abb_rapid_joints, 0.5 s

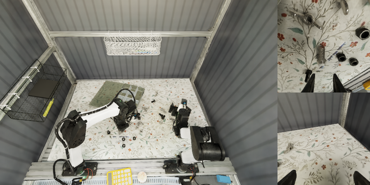R joints -3 84 16 53 11 5, 370 -353 110, 94 -24 -26, -25 -97 -4, 94. L joints -47 109 85 -73 0 13, 220 65 76, -9 10 -99, -87 -49 3, 31. Camera -124 -50 874, 63 -1 -77, -2 -100 -1
T_ROB_R: MoveAbsJ [-3.4,83.9,16.3,52.9,11.1,4.8], vmax, fine, tool0;
T_ROB_R: g_MoveTo 94.0;
T_ROB_L: MoveAbsJ [-47.4,109.4,85.1,-73.1,0.0,13.1], vmax, fine, tool0;
T_ROB_L: g_MoveTo 30.8;

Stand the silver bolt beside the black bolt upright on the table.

T_ROB_L: MoveAbsJ [-48.1,115.2,88.8,-73.7,-2.2,11.8], vmax, fine, tool0;
T_ROB_L: g_MoveTo 31.0;
